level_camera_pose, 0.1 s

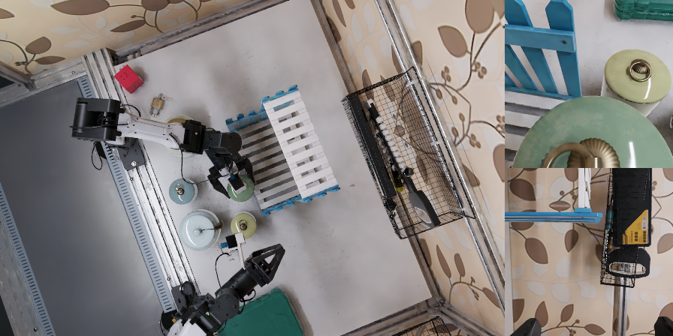R 68 1006 -160, 75 1 66, 0 -100 1, 76. L -37 1172 5, 45 53 -72, -85 -1 -53, 80. Camera 1296, 0 100 5, 100 0 0
R517752210575501566500400501076 L491793251545553428415499447080

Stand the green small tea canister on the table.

R517752210575502566501400502077 L483798248535553423409498458039
